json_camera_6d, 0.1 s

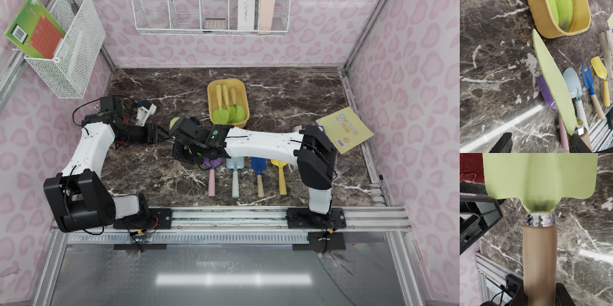R -174 7 814, -59 16 79, 80 28 54, 23. L -229 -56 845, 68 4 73, 74 -6 -67, 46. Camera 877, -1 -46 -89
{"right": {"position": [-0.174, 0.007, 0.814], "rotation": [0.133, -0.949, 0.287, 0.795, 0.275, 0.541], "gripper": 0.023}, "left": {"position": [-0.229, -0.056, 0.845], "rotation": [-0.016, -0.997, 0.075, 0.735, -0.062, -0.675], "gripper": 0.046}}

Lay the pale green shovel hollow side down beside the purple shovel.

{"right": {"position": [-0.161, 0.058, 0.847], "rotation": [0.075, -0.962, 0.264, 0.946, 0.153, 0.287], "gripper": 0.000}, "left": {"position": [-0.236, -0.053, 0.847], "rotation": [0.016, -0.997, 0.080, 0.753, -0.041, -0.657], "gripper": 0.046}}
